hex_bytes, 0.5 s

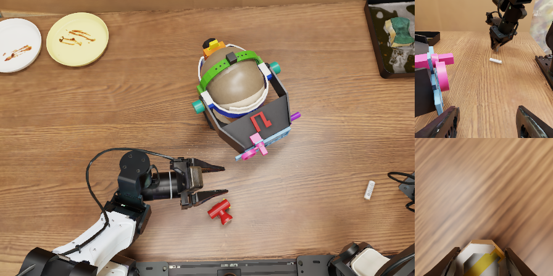R 499 863 166, 35 87 34, 69 0 -73, 34. L 7 734 157, 99 11 12, 12 0 -99, 45. Camera 888, -3 94 33, 100 3 0

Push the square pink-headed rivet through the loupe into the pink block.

8F47366C1896845842FFF96364D7B884C7E877A83A
